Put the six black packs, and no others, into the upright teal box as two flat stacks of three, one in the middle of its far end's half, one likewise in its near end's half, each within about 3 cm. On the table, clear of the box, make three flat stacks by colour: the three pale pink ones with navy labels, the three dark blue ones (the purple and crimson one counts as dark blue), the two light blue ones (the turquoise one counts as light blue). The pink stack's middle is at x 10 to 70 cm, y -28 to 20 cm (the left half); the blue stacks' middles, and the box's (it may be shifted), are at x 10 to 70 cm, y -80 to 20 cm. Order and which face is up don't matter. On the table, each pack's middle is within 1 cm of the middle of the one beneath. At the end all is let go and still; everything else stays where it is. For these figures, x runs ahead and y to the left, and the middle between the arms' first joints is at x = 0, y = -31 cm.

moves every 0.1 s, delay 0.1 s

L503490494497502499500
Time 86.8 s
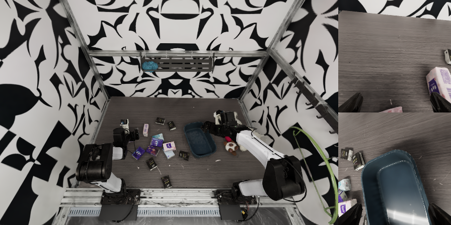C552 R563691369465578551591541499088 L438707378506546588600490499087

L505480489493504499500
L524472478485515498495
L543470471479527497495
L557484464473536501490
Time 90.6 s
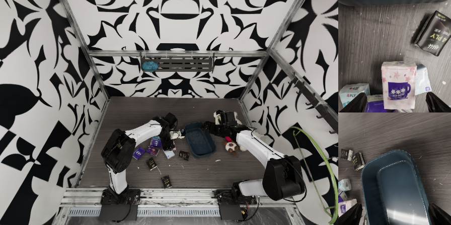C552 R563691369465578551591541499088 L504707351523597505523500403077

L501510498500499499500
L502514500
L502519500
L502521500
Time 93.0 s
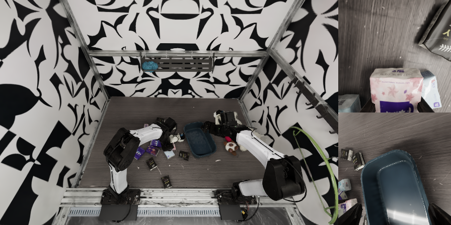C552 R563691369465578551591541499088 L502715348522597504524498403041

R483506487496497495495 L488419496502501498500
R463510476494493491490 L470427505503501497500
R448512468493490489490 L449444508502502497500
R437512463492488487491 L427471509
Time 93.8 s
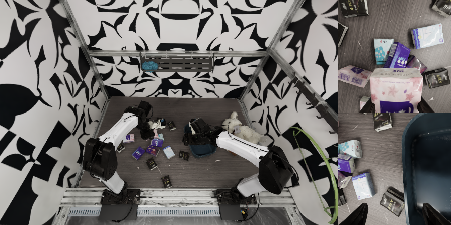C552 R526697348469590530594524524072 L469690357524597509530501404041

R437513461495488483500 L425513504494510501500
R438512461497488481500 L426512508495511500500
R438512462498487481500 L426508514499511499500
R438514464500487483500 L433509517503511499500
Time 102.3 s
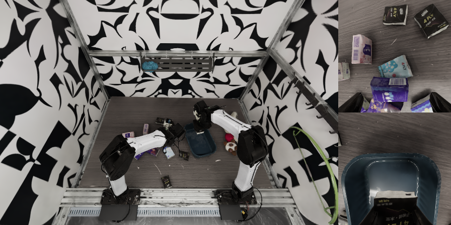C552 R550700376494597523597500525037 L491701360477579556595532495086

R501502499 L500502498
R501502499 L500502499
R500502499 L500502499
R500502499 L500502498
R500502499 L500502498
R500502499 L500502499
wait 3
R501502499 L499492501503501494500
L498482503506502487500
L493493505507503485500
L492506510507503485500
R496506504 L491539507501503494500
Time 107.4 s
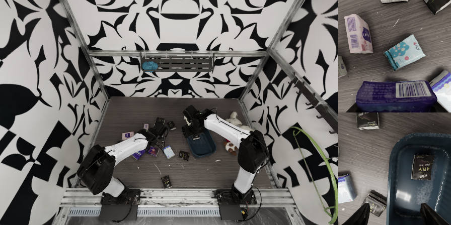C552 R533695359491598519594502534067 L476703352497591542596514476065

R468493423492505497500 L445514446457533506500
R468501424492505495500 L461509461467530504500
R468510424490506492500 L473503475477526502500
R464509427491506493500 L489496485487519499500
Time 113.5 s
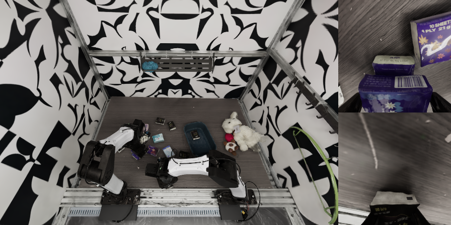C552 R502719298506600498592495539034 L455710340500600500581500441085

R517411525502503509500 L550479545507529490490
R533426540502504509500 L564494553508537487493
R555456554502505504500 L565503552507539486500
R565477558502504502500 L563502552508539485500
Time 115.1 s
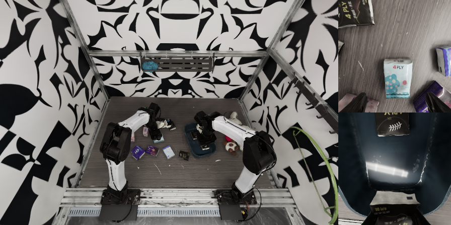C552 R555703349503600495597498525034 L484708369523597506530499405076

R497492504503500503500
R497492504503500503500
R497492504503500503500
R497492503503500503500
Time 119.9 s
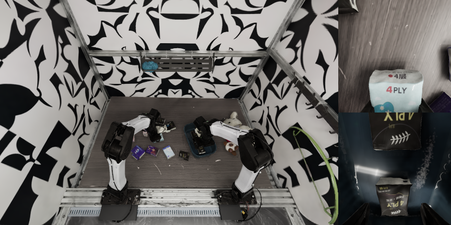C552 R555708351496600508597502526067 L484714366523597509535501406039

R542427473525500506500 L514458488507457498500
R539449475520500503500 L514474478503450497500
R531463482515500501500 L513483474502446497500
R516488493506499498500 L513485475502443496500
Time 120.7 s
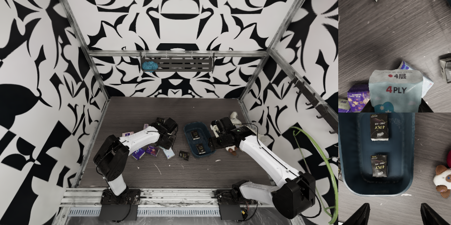C552 R568689342491595529597501526067 L498706348508597523591502460039

R502496502 L506501470500440504500
R501496502 L510491476503442501500
R500496501 L513486479506444499500
R500496501 L511487487506453499500
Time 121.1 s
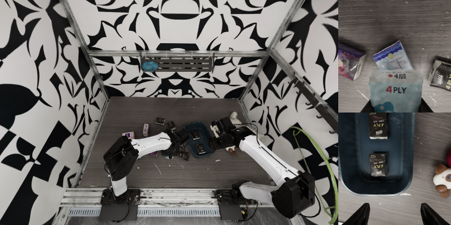C552 R569690342492595529596501526067 L504708336494598520599505509039

R500496501 L509490491506461499500
R500497501 L501492499505473500500
R500497501 L495492503504483501500
R500497501 L493492505504490502500
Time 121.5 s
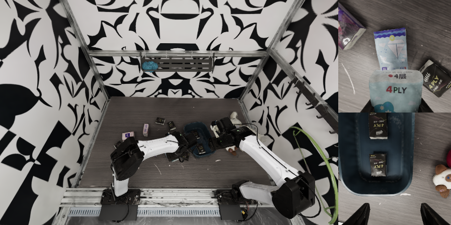C552 R569689342491595529596501526067 L509707332489598519590501543039

R500498501 L494492506504494502500
L495492506504496502500
L495492506504497503500
L496492505503499502500
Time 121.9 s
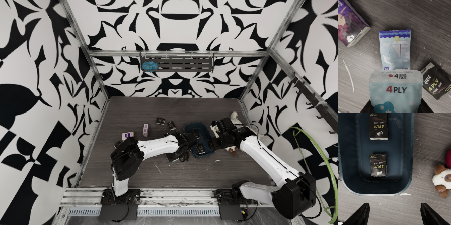C552 R569689342491595530596501526067 L508707332488597520589501547039

L497494504
L497498502
L499498500
hold
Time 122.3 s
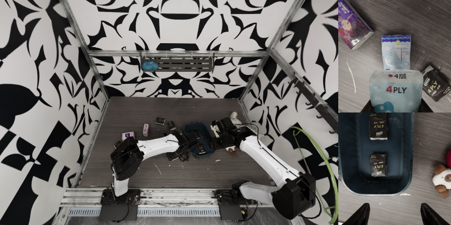C552 R569689342491595530596501526067 L507706333486597522588502547039

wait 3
L499501507
L498502513501500498500
L495506523
L492510532501500497500
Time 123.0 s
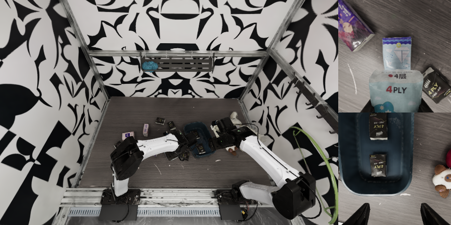C552 R569689342491595530596501526067 L507706335486597522588502548039

L491517530
L492524524500501499500
L495528510498503501500
L496529501497503503500
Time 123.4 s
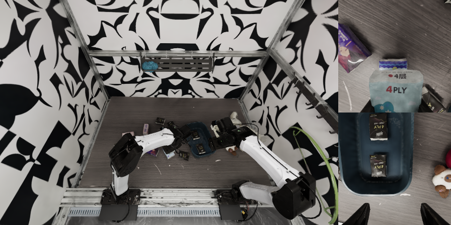C552 R569689343491595530596501526067 L503709344487597523587499550040

L498521497498503502500
L500515497
L500511498
L500510499
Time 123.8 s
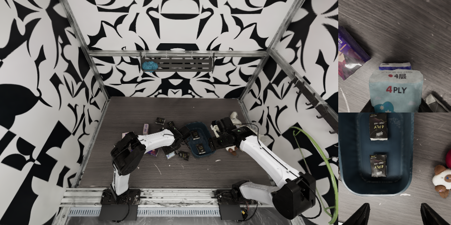C552 R569689343491595530596501526067 L502712344487597522587501549040

L499510498
L499510498
L499509498
L499506499
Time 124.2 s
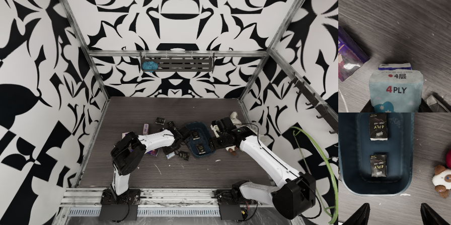C552 R569689343491595530596501526067 L502713344486597522588501548040

L500506499
L500507499
R491501510502500500500 L501506499499500499532
R483502519504500500500 L501504499499499500532
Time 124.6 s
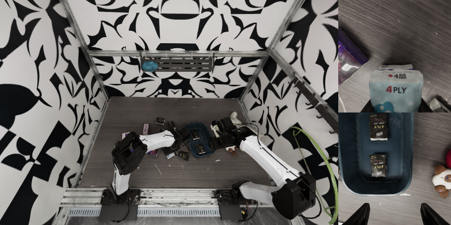C552 R569689343491595530596501526067 L502715344486597522588502548046

R467506534504499500500 L499481498500499498519
R454510542504499501500 L496460495
R445513549503499501500 L487447497501491496500
R441515550503499502500 L482438501503482494500
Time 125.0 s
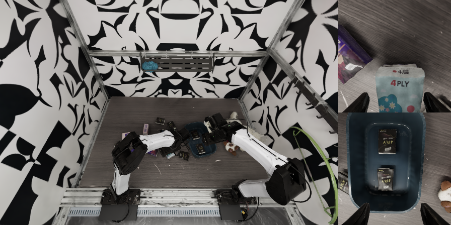C552 R559691352490594531595500530067 L501713343485597521588503548070

R441515551503499501500 L465454504503469494505
R441517549 L450473504502459495505
R441517549502500500500 L442492501500456497500
R441518548502499500500 L442501497499457498500
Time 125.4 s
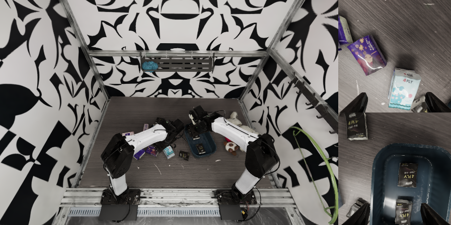C552 R539695369488594533594500534067 L491701346485597521571496570075

R442520546500499499500 L458504496499464498500
R445523542499498498500 L472505496500471498500
R447524539499499498500 L486510495499482500500
R450527535499498498500 L493515493496489502500
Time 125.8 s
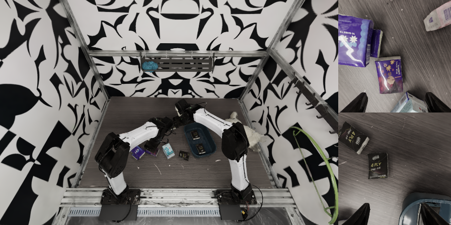C552 R517700390484591537593500538067 L477705347477597512542498591075

R462528525498499498500 L498512495496494501500
R474530516498500498500 L499508496497496501500
R490526502496500497500 L500502497499497500500
R497520495496501496500 L500499497499497499500
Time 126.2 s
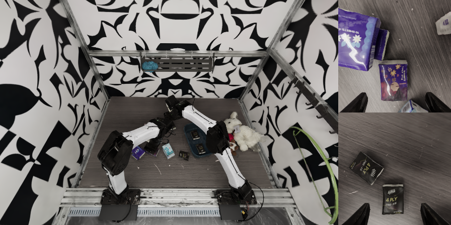C552 R505704400482590539592501539067 L476708346475596509539501592075

R500515492496501497500 L500499497499497499500
R499513493497501497500 L500499497499497499500
R499514493497501497500 L500499497
R499514493497501497500 L500499497
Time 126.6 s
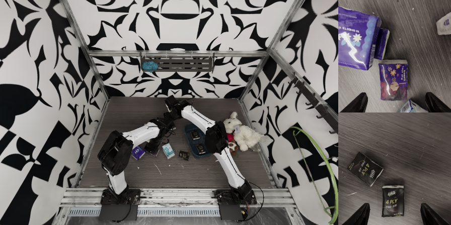C552 R506705400483591539592500539067 L477708346475596509538501593075

R499514494497501498500 L499499497
R500511496 L499499498
R501506498 L499499498
R502503500 L499498499
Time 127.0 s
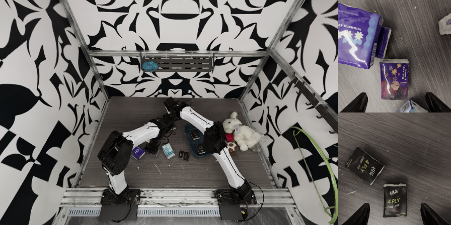C552 R505708398485592537592500539067 L477708345476597508537502593075

hold
hold
hold
hold
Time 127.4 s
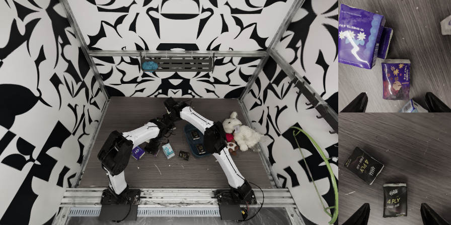C552 R505708398485592537592500539067 L476708345475597507537502593075

hold
hold
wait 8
R498503501501499501500 L503508504502500499500
R496506503502499502500 L506516507504500497500
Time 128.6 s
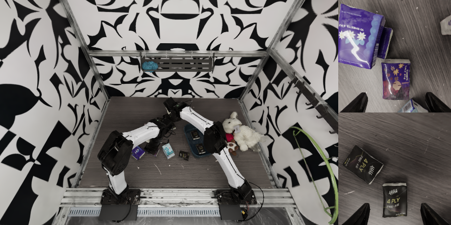C552 R505709398485592536592500539067 L476708345475597508537502593075

R497512502 L506530506504501498500
R497512503502499502500 L503543502
R498510502 L499543498499501501500
R497504502502499501500 L497540496497500502500
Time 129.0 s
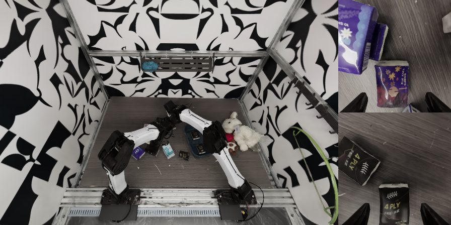C552 R506716397486593535592499539067 L477716346477597510537499593075

R497499502 L499527497498501502495
R496492503503499502500 L499518497499501501495
R497493504 L499513497499501501490
R498493503 L499511496498501501490
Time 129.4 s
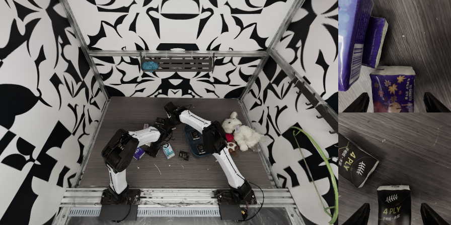C552 R506718397486593535592499539067 L477720346477597510537500593069

R498491503 L498511496498501502490
R498491502 L498511496498501502490
R498491502 L498510496498501502490
R499492501 L498507497499500501490
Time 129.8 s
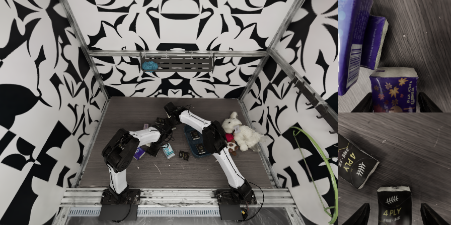C552 R506718397486592536592499539067 L476721345476597509537500593054

R499492501 L499503499500500501490
R499492501 L500501500500500500490
R499492501 L500500500500500500490
R499492501 L499500500500500500490
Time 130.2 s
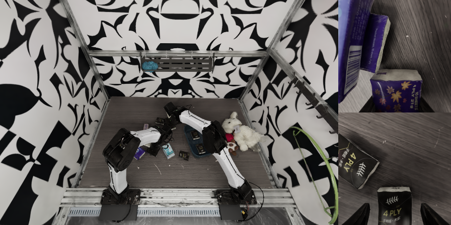C552 R506718397486592536592499539067 L476722345476597509537501593041

R499492501 L500500500500500500490
R499493501 L500500500500500500495
R500496500 L500500500500500500495
R499502502 L500500500500500500495
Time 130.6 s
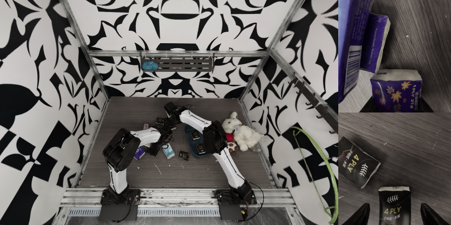C552 R506716397485592537592500539067 L476722345476597509537501593041

R497507503501500501500 L500500500500500500505
R498515503
R498523502
R501527499499500499500 L498482497
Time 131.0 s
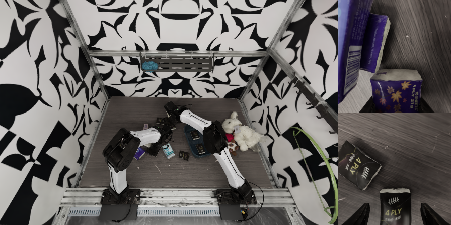C552 R505717398484591538592500539067 L476722345476597509537501593041

R501526497498500499500 L496463495501500499500
R501520499 L494443492500503500500
R501518499 L493427492500506500500
R500516499498500499495 L493420494503510498500
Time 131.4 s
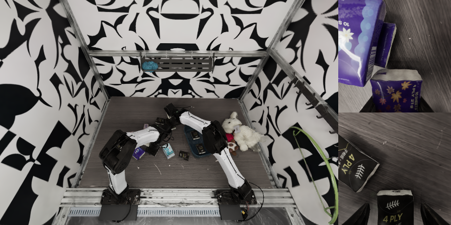C552 R505720398484591538592500539067 L475714344476597509538501593041

R500516498498500499495 L489421493505514498500
R501516498498500498490 L474444480504516499500
R501516498498500498490 L462464470503516501500
R501516497497500498490 L461490470500514503500
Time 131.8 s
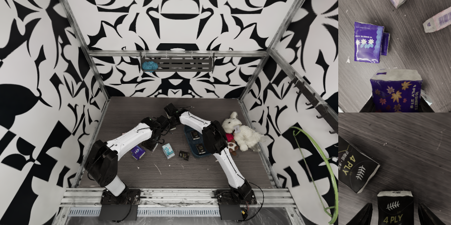C552 R505720398483591538592500539055 L472693341484597518550492586041

R502516498497500498490 L469506477499511504500
R502514498498500498490 L485513490497508505500
R501509499498500499490 L494515499496505505500
R502477497500500500490 L499506505499503503500
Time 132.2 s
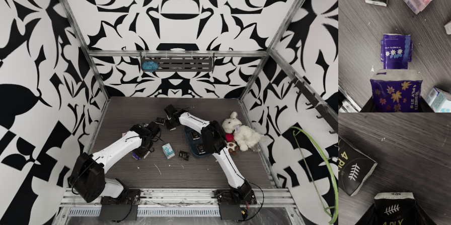C552 R505723397484592537592500539043 L464697333480597514557500582041

R504450495501500501490 L499503506
R506424495503502502490 L499497505
R507400498506503505490 L498496504
R525397492510505508495 L498496504
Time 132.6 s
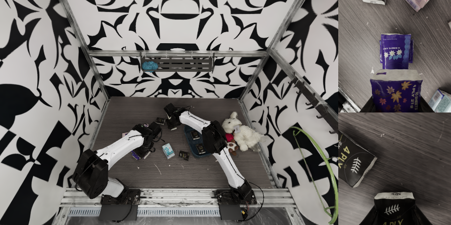C552 R507718396486593535592499539037 L464699334479597512559503581041

R544407483511506509495 L498496503
R566440468507507506495 L498496503
R574464469506508505505 L499496502
R572483469504508503500 L500497502
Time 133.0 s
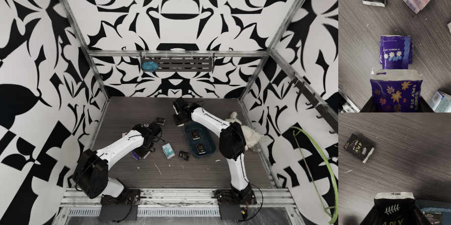C552 R525696386485590540594501533037 L464699334478597513559503581041

R566490468504506503500 L500497501
R550489475504503503500 L500497501
R537488481505502503500 L501498501
R517497493503500502500
